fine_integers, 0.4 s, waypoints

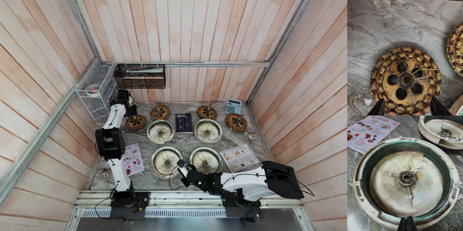R 133 27 92, 55 63 -54, 76 -65 2, 0. L 516 353 155, 50 3 -86, 10 -99 2, 49. Camera -138 49 907, 64 1 -77, 0 -100 -2
13313,2691,9194,-22348,-10379,-12288,0,51580,35308,15469,-30210,-1596,-8202,4854

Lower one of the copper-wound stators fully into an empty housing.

13400,2488,6907,-22311,-10281,-12364,0,53829,35712,9565,-30300,-1465,-7959,4965
